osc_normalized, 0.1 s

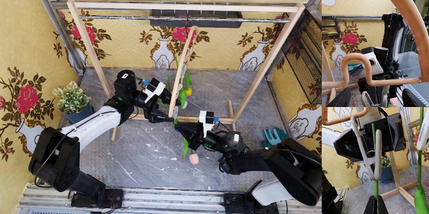R 219 -11 236, 31 92 23, 93 -25 -25, 4. L 235 11 313, -35 -94 0, -94 35 1, 66. Camera -110 37 836, 57 3 -82, 4 -100 -1

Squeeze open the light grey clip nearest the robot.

[0.000, 0.000, 0.000, 0.000, 0.000, 0.000, 1.00, 0.000, 0.000, 0.000, 0.000, 0.000, 0.000, -0.47]
